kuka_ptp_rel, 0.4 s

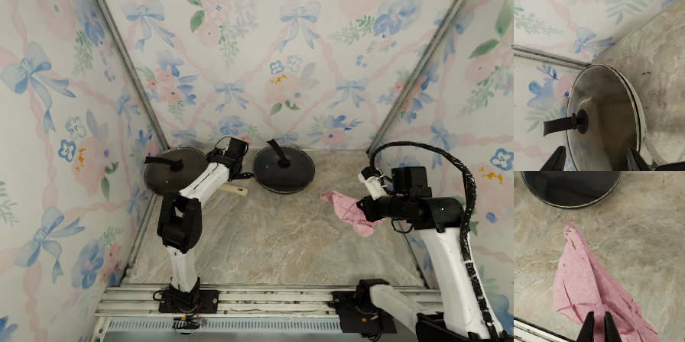R joints 3 61 82 -77 -9 -14, 232 -264 289, 53 19 -82, 34 -94 0, 9. L joints -20 110 93 -32 -50 27, 498 260 204, 65 57 -50, -11 -58 -81, 54. Camera -118 78 882, 63 -1 -77, 1 -100 1

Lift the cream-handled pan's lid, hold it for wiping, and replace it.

R: GRIP(0.0)
L: PTP_REL {A1 5.29, A2 1.52, A3 1.79, A4 -2.28, A5 -0.99, A6 -2.04}
L: GRIP(54.1)
